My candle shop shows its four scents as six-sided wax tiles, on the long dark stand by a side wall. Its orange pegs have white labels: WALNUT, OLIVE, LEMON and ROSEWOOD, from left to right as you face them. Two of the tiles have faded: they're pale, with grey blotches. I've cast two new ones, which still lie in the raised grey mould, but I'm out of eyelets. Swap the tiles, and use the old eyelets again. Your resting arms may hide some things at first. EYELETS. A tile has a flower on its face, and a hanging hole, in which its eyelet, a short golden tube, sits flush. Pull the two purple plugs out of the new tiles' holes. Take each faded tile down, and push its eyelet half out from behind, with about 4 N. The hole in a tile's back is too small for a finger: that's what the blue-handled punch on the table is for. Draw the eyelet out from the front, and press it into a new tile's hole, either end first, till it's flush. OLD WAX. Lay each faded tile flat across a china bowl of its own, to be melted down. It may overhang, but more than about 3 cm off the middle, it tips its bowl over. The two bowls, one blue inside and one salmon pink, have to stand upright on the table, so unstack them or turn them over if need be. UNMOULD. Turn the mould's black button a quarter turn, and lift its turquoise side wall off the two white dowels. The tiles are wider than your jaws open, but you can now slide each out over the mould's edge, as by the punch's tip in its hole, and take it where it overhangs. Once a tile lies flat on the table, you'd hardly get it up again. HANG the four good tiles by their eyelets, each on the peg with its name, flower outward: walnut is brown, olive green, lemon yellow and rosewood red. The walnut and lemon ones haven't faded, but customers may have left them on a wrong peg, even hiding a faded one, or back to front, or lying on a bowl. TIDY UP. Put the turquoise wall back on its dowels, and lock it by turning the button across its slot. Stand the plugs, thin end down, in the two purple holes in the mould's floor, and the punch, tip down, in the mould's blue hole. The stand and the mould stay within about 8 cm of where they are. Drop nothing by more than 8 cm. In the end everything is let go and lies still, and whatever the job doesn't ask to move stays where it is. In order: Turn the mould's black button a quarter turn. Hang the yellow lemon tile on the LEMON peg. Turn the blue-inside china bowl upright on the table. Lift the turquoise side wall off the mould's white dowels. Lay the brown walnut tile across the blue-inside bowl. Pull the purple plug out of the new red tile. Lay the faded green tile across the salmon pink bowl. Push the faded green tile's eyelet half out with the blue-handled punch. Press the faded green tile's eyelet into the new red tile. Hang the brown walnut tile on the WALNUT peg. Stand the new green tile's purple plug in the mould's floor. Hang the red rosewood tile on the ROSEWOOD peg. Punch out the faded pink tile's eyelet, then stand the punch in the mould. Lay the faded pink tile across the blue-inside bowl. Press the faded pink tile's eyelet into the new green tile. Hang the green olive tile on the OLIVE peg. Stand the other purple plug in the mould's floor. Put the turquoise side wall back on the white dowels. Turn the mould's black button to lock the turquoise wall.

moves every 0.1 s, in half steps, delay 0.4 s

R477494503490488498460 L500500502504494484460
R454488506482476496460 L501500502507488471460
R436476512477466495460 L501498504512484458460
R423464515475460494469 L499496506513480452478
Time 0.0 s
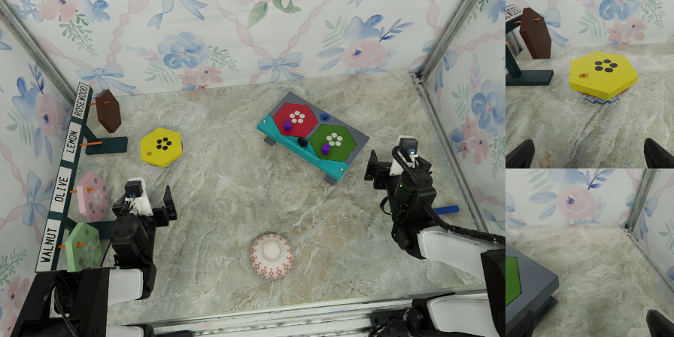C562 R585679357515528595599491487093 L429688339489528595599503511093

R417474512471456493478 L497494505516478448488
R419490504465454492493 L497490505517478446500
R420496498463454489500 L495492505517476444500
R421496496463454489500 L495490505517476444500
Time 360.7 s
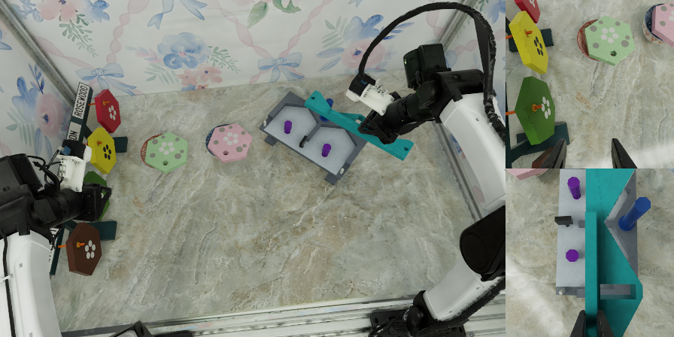C562 R560658361460587530561501579009 L415657324512579560599495487038

R426492526506506501492
R437482524510504502492
R443480526511502505492
R455480525513504505492
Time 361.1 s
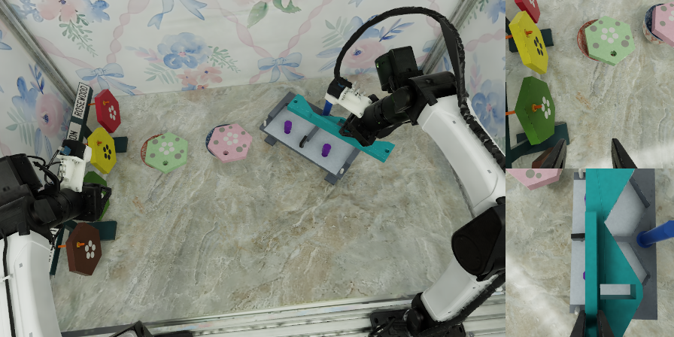C562 R549661361460588528561502580009 L415657324512579560599495487038

R457482527513504505492
R455482526513504505492
R462476524513502505492
R474476523515502506492
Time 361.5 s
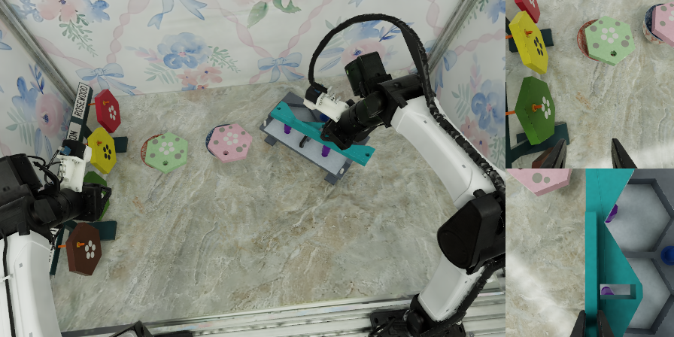C562 R539665361462589524560504580009 L415657324512579560599495487038

R484476523515502506492
R487480522515502506492
R486488517513500505492
R487492511511500505492
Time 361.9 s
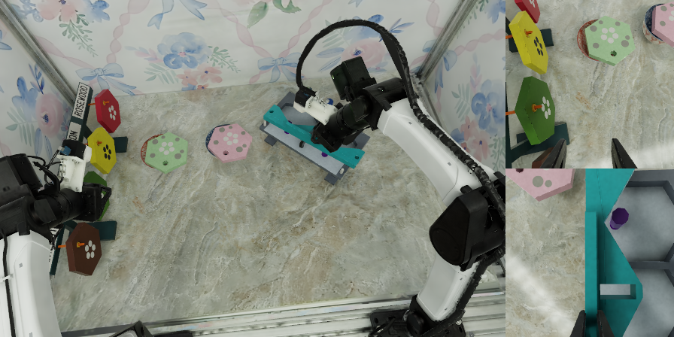C562 R534669361463590523561505579009 L415657324512579560599495487038

R487492511511500505492
R487488513513500505492
R489480514513500505492
R489474514513500505492
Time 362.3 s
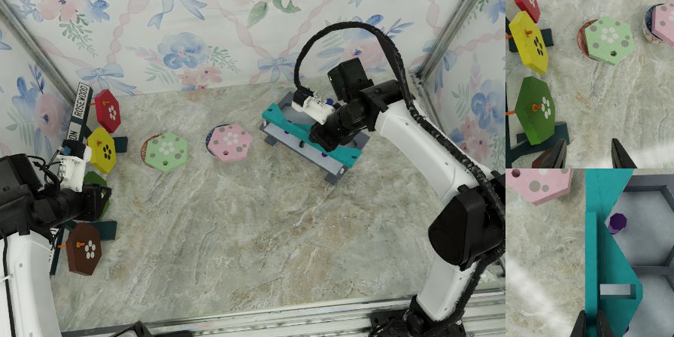C562 R533670362462589525562504578009 L415657324512579560599495487038

R491468514513500505492
R492470515513500505492
R493470513513500505492
R493470513513500505492
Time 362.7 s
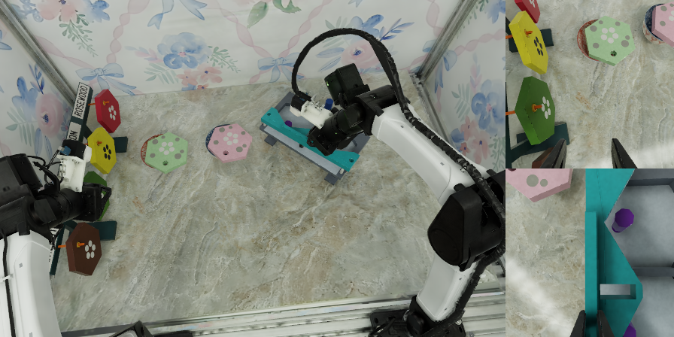C562 R532673362463589525562504578009 L415657324512579560599495487038

R494472509511500505492
R495474505510498502492
R498476501508500502492
R500478500
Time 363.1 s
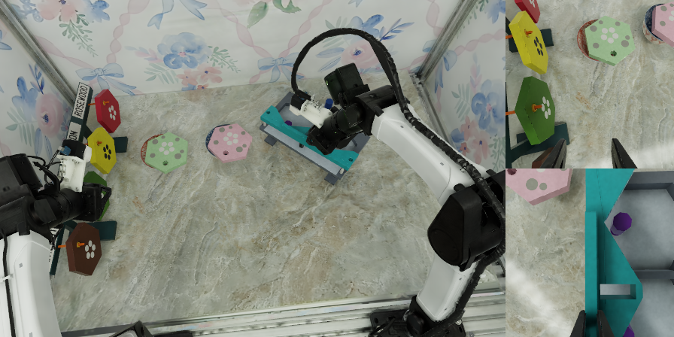C562 R532672362462589526562503578009 L415657324512579560599495487038

R502484500
R502492500
hold
R500506500
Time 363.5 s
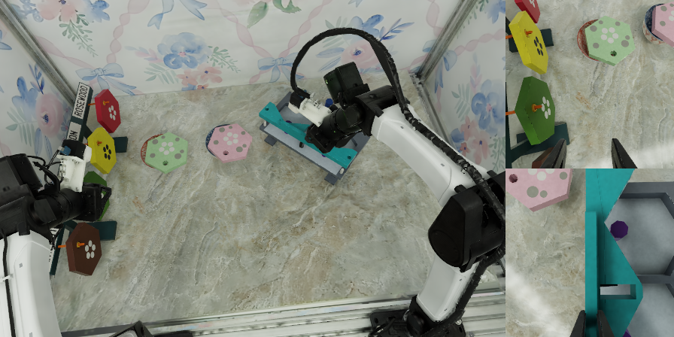C562 R531671363461588529562501578009 L415657324512579560599495487038

R500506500
R500506500
R500506500
R500506500
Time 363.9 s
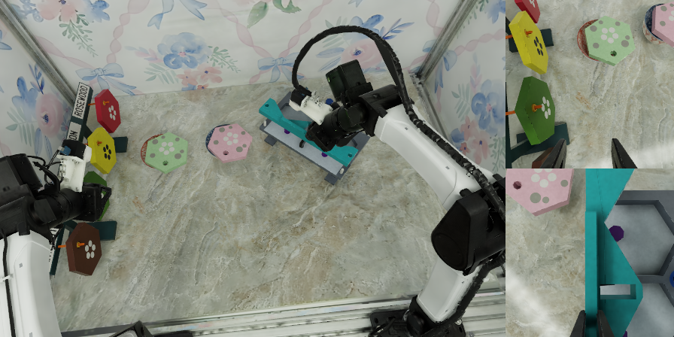C562 R531668363461587531562500578009 L415657324512579560599495487038

R500504500
R500504500
R500504500
R500504500
R500504500
R500504500
R500504500
R498512500
R497518497499500498492
R495524497
R493526496
R492520500500500498492
R491518502
R491516504500502498492
R493520503
R496518501
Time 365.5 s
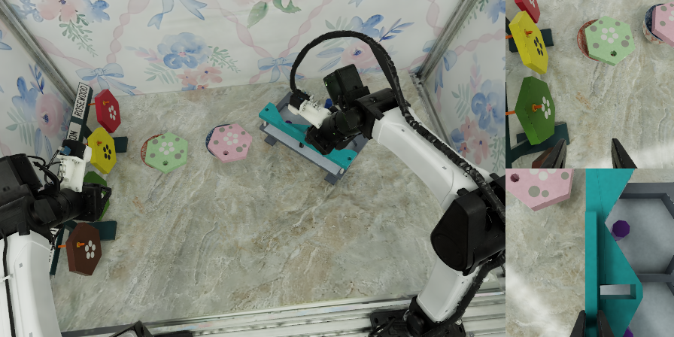C562 R531671362462588530562501578009 L415657324512579560599495487038

R498516501
R498514501
R497510503
R497510503
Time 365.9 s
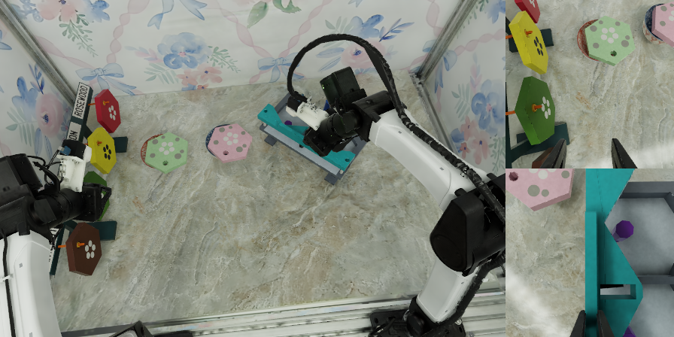C562 R530672362463588530562500578009 L415657324512579560599495487038

R497510503
R498510501
R498510501
R498508500
hold
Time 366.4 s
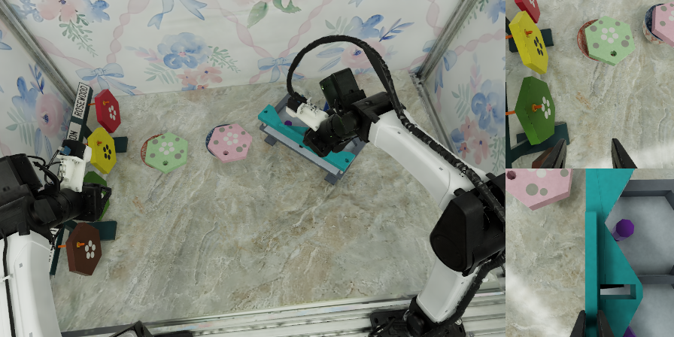C562 R530673362463588530563500578009 L415657324512579560599495487038

hold
hold
hold
R500506500
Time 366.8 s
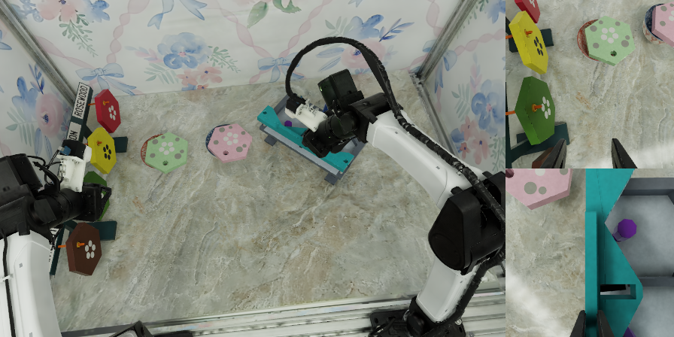C562 R529674362463588530563500578009 L415657324512579560599495487038

R502514500
R502518500
R500518500
R499510504
R499510504
R499512504
R500512502
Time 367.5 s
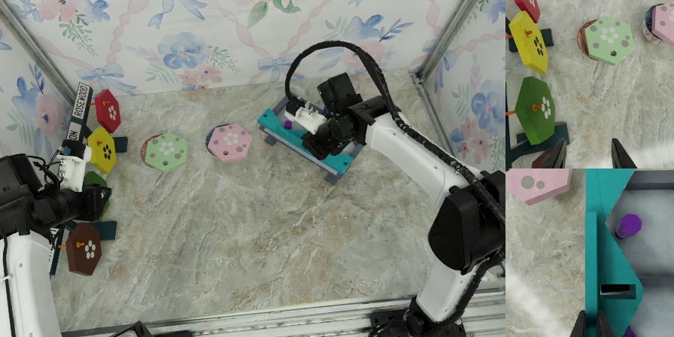C562 R529677362463588529563500578009 L415657324512579560599495487038

R500508502
hold
hold
hold
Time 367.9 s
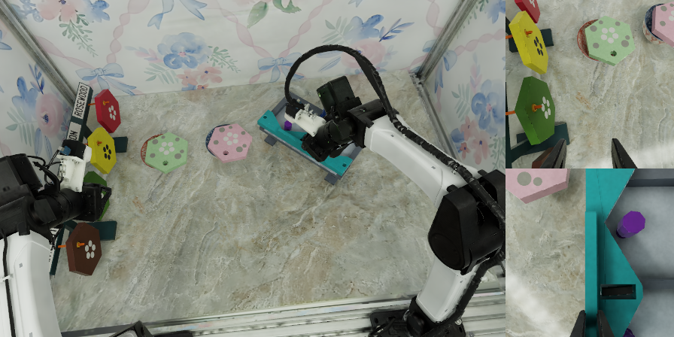C562 R529679362463588530563500578009 L415657324512579560599495487038

hold
hold
R502510500
R502516500
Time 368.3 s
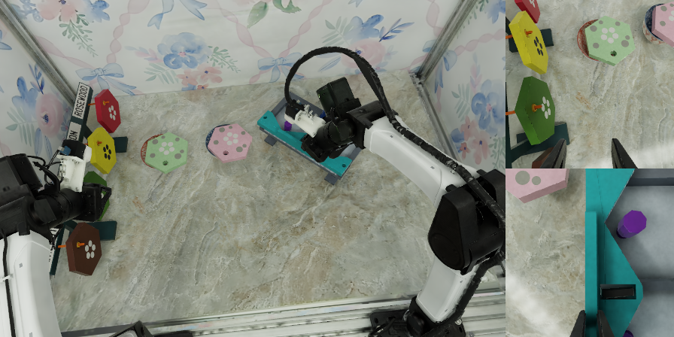C562 R529679362463588530563500578009 L415657324512579560599495487038

R502522500
R500520502
R500514502
R500516500
R500518500
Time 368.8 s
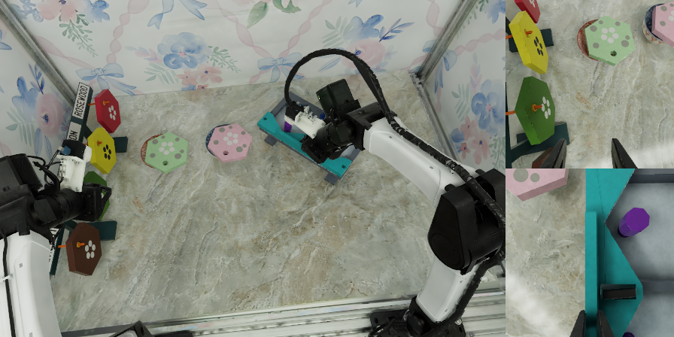C562 R529681362463588530563500578009 L415657324512579560599495487038

R500518502
R500512502
R502508500
R500508500
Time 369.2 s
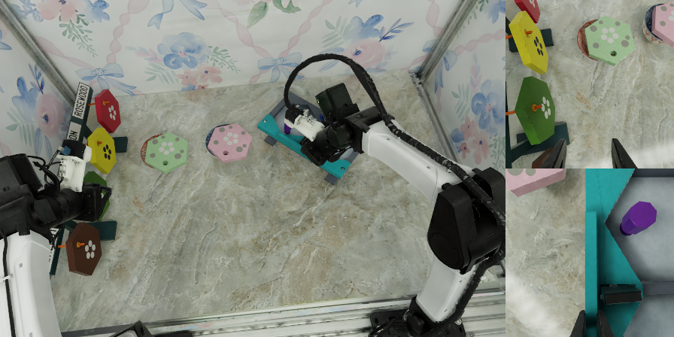C562 R529684362463588530563499578009 L415657324512579560599495487038

R500508500
R502508500
R502508500
R502508500
R500508500
R500506500500500500514
R502506500500500500514
R500506500500500500512
R502504499
R503502497
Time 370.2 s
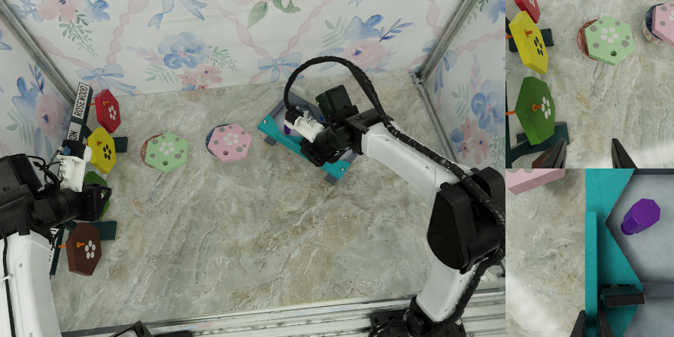C562 R529685362463588530562499578009 L415657324512579560599495487038

R503502497
R511482488
R521462480
R524442475498504500500
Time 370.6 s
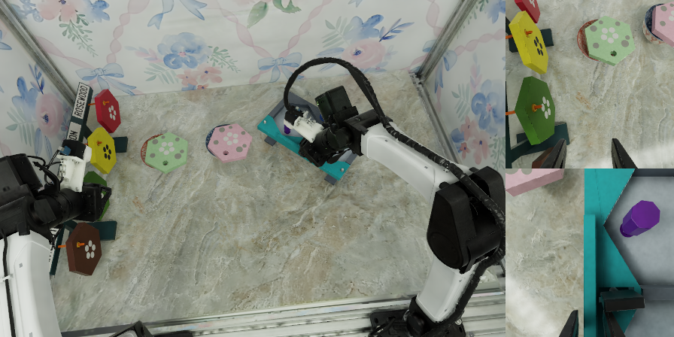C562 R529685363463587531563499578022 L415657324512579560599495487038

R525418473502506500500
R512402482507522504500
R500396492509538506500
R491406502510548509500
R485418503510554509500
R489434504510558509500
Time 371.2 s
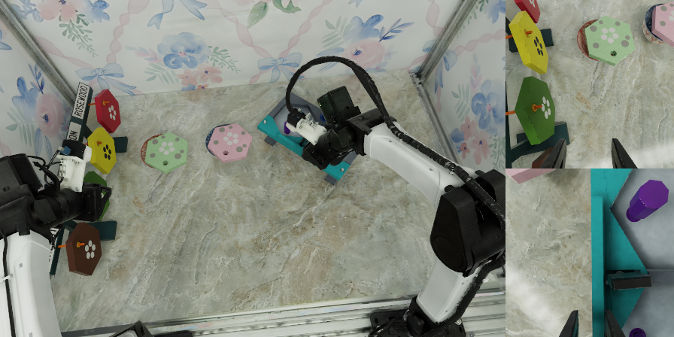C562 R531683359465589528564501577022 L415657324512579560599495487038

R494438509514560509500
R497438514516562510500
R498436518520562511500
R497438520522562513500
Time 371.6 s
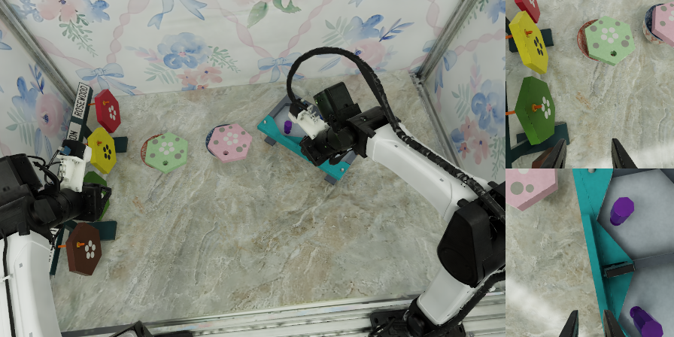C562 R529676358470588536578501563022 L415657324512579560599495487038

R499440522524562514500
R498442524524564514500
R498446524524564514500
R498452526522564513500
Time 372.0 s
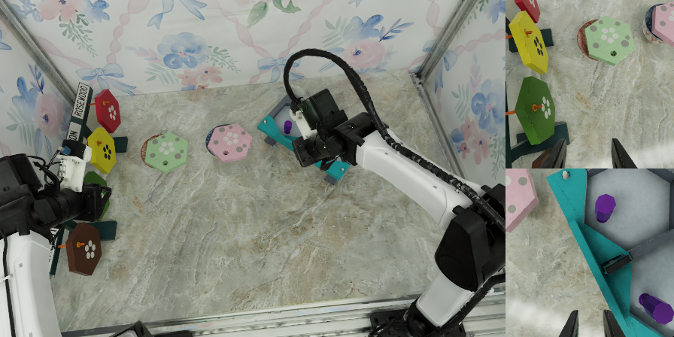C562 R528675357481588543592501540022 L415657324512579560599495487038

R498464524518564510500
R503476521517564508500
R505482513515562506500
R508480510515562506500
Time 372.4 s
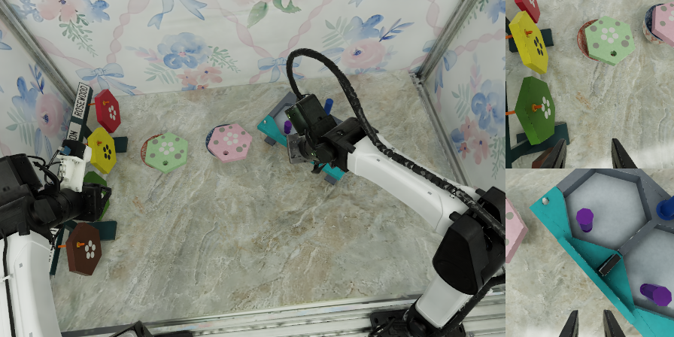C562 R526672358490584553599503513022 L415657324512579560599495487038

R507478512515562506500
R509478512515564506500
R512480509513564505500
R519490508512564501500
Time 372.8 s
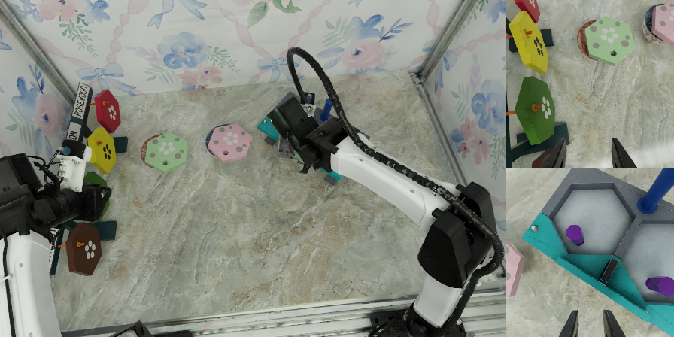C562 R524671360502581558599507486022 L415657324512579560599495487038

R524498510509562498500
R530504511506546493500
R535506508502530490500
R536500504501516488500
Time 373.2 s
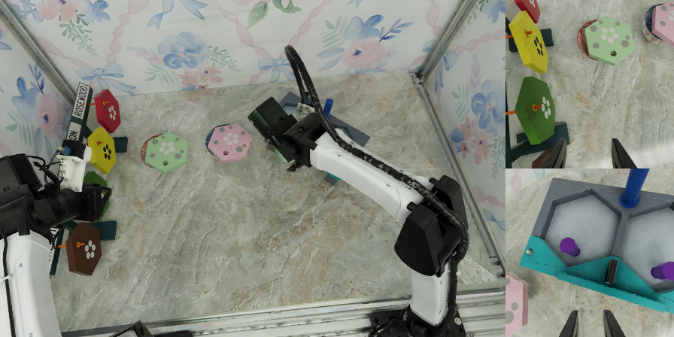C562 R522671363515579559590513459022 L415657324512579560599495487038

R531492507502510490500
R528490513502508490500
R527492517502506490500
R525496516502506490500
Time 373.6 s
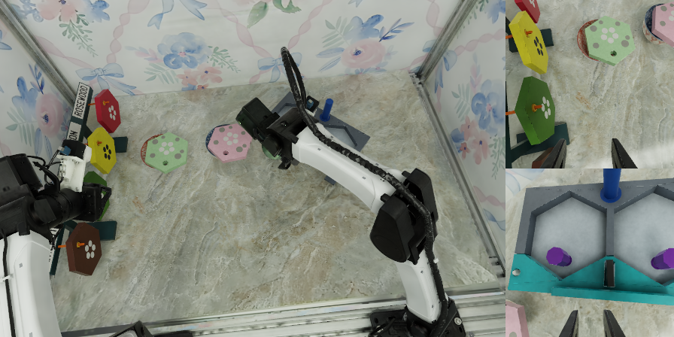C562 R522676364526579555581513442022 L415657324512579560599495487038

R522494513502504490500
R518488510504502491500
R515484508504502493500
R515480508504502493500
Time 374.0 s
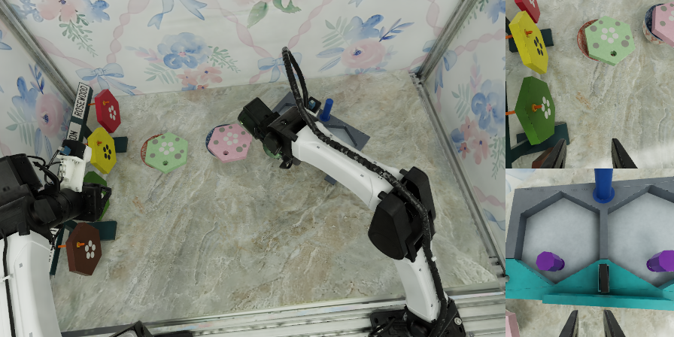C562 R524677365529580553579512440022 L415657324512579560599495487038

R515482508504502493500
R515480508506502493500
R515484506504502493500
R512490503502500492500
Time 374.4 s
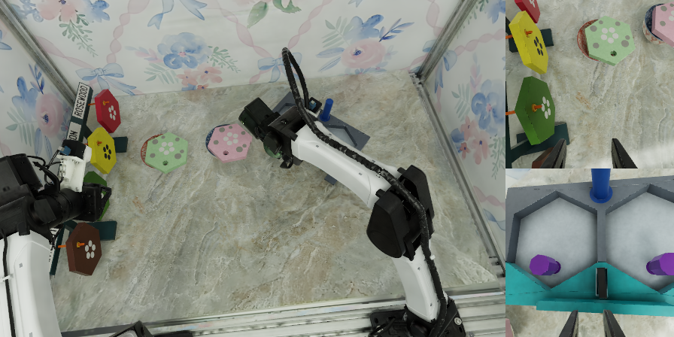C562 R524678365530580552579511439022 L415657324512579560599495487038

R506490501
R502496500
hold
hold
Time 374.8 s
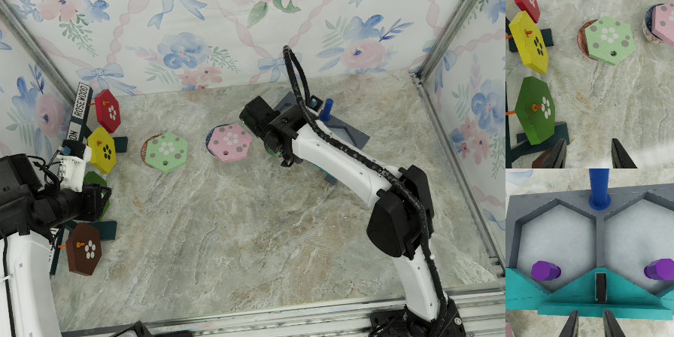C562 R526677366531578553578510439022 L415657324512579560599495487038

R498504500
hold
hold
hold
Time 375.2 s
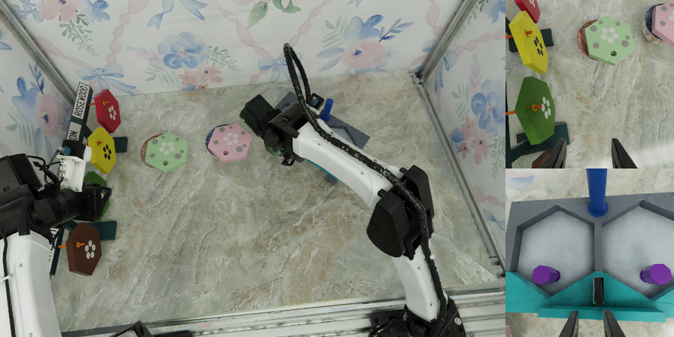C562 R526676367533577554579509439022 L415657324512579560599495487038

hold
R507512504498502500500
R512520509494502499500
R514522509494502499500
R514524511492502498500
R510520511492500500500
R506518508492498500500
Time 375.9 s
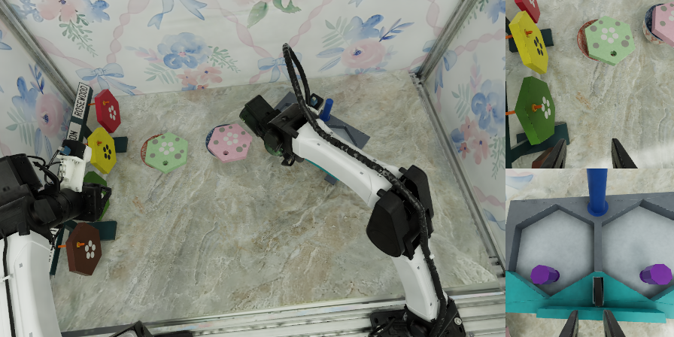C562 R527676367533578554579508439022 L415657324512579560599495487038

R501512502494498501500
R500512502493498503500
R499512504493500503500
R501516504491500502500
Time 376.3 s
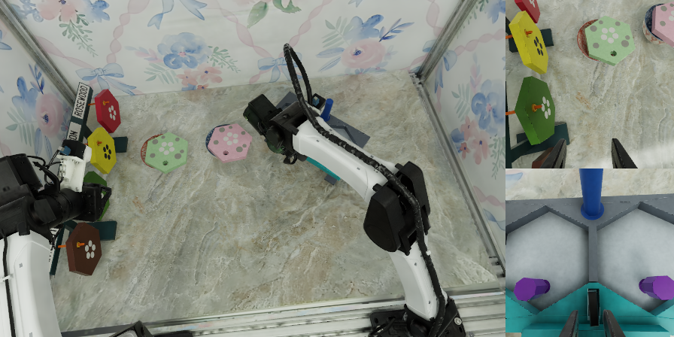C562 R529680369536578551578504438022 L415657324512579560599495487038

R503518505491500502500
R502514499491498502500
R499508496493498503500
R497504495495498503500
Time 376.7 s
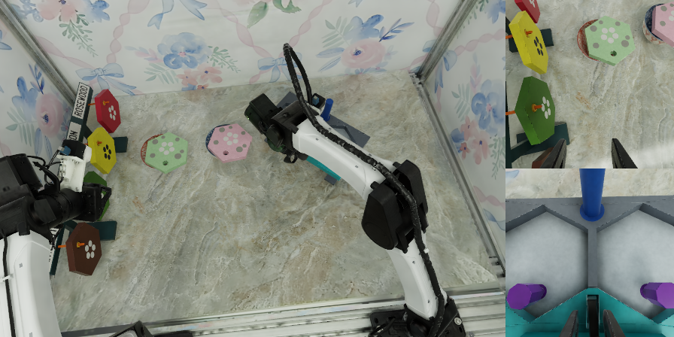C562 R530681370537578550578503438022 L415657324512579560599495487038

R495502495495500503500
R495502495495500505500
R495504497495500505500
R497504495
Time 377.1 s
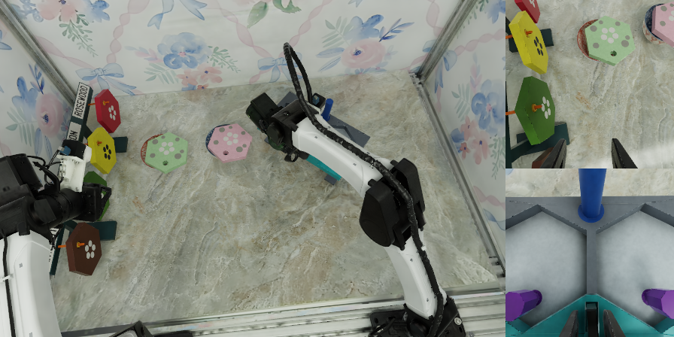C562 R531683371538579548578500438022 L415657324512579560599495487038

R499504498
hold
hold
hold
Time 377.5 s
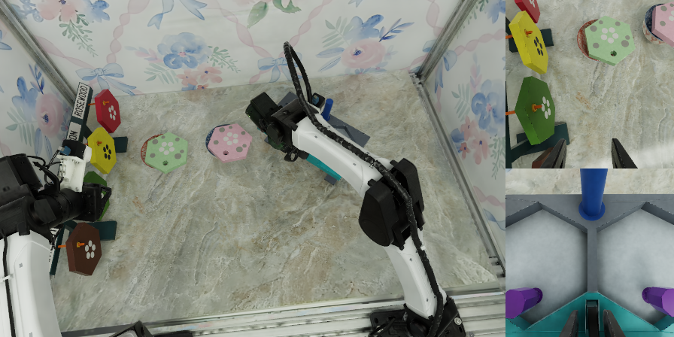C562 R531683370537580547579500438022 L415657324512579560599495487038

hold
hold
hold
R500500500502500500478
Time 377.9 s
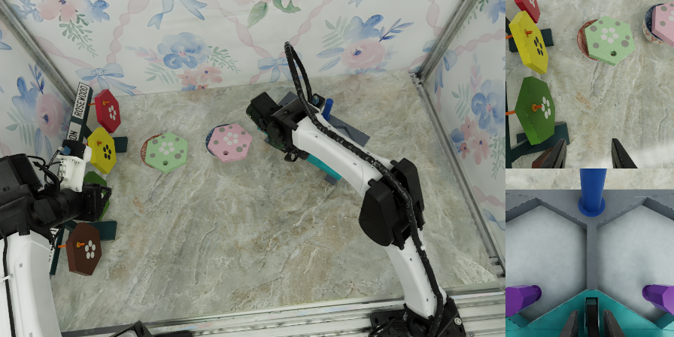C562 R530683370536581546579500438022 L415657324512579560599495487038

R500498500502500500478
R500498502502500500493
R500500500502500500493
R500500500502500500493
R500500500502484500493
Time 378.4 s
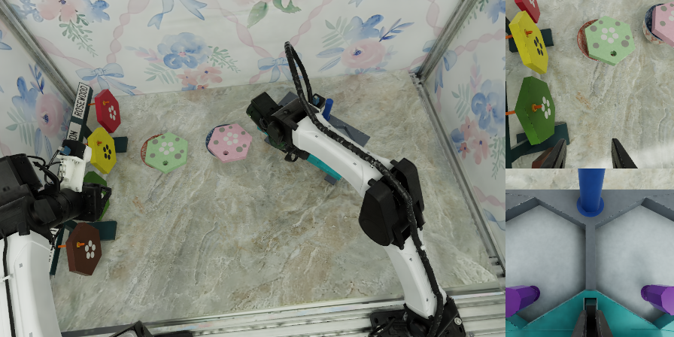C562 R531683370537581546578500438008 L415657324512579560599495487038

R500498502502466499493
R498500501502452499493
R495498503500448500493
R495498503500446500493
R495500503498444500493
R495498503498442500493
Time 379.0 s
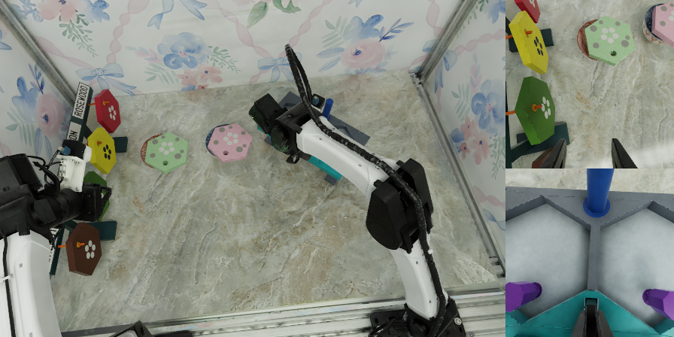C562 R531683370532580550584501445008 L415657324512579560599495487038

R495500503498442500493
R496500501498440500493
R496500499498438500493
R496500499498438500493
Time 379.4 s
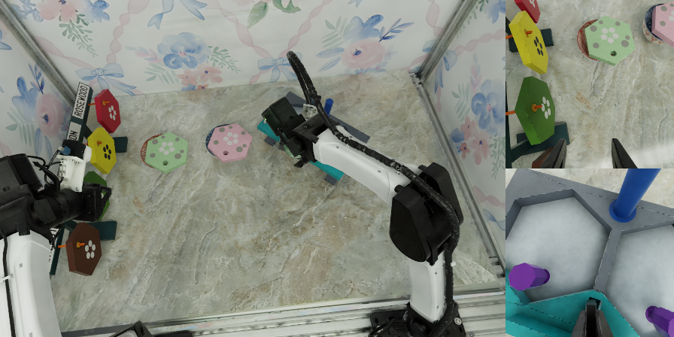C562 R530683370518580557595501469008 L415657324512579560599495487038

R496500499498438500493
R496500499498438500493
R496500499498436500493
R497500497500436500493
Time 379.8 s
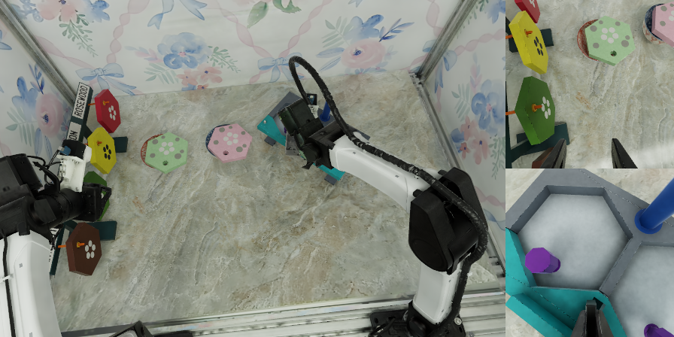C562 R530683370502580560600501495008 L415657324512579560599495487038

R497500497500438500493
R495500497502438500493
R495500497502438500493
R497500497501438502493
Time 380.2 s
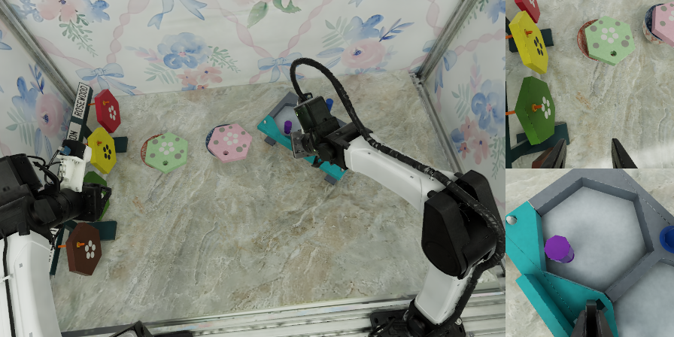C562 R530683370486581557597500524008 L415657324512579560599495487038

R495500497501438502493
R495500497501440502493
R497500497500440502493
R497500497500456502493
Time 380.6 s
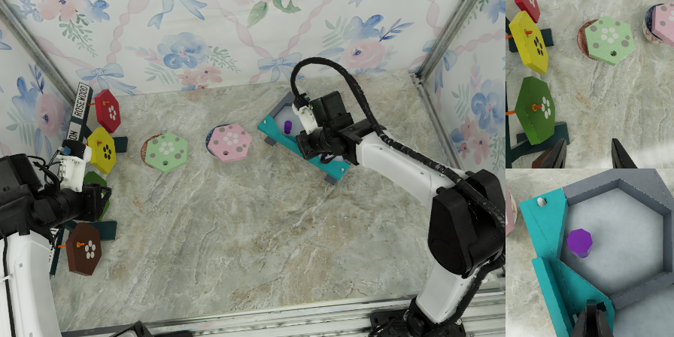C562 R529683370470581550586500551008 L415657324512579560599495487038

R497500497500472502493
R499500498500486502493
R499500498500492502493
R499500498500492502493
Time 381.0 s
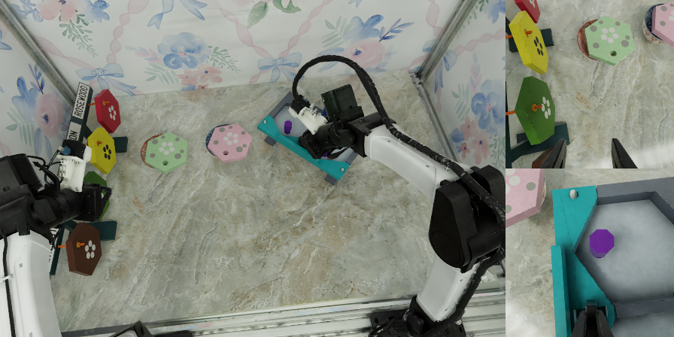C562 R529683370457580541569500573008 L415657324512579560599495487038

R499500498500494502493
R499500498498494501493
hold
hold
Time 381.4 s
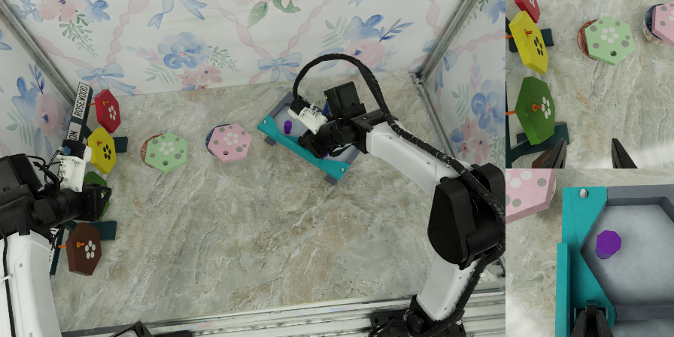C562 R529683370454580538564500577008 L415657324512579560599495487038

hold
hold
hold
R498500500498502501515
